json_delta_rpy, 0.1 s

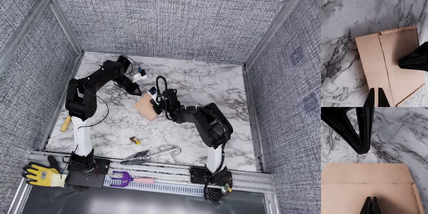R 371 30 53, 46 71 -53, 83 -55 -1, 4. L 402 105 74, -6 -59 -81, -66 -58 47, 6. Camera -106 -50 915, 46 3 -89, 9 -100 2

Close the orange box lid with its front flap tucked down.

{"right": {"grip": 0.03}, "left": {"position": {"x": 0.5, "y": -2.2, "z": -1.3}, "rotation": {"roll": 0.2, "pitch": 1.4, "yaw": 0.6}, "grip": 0.06}}
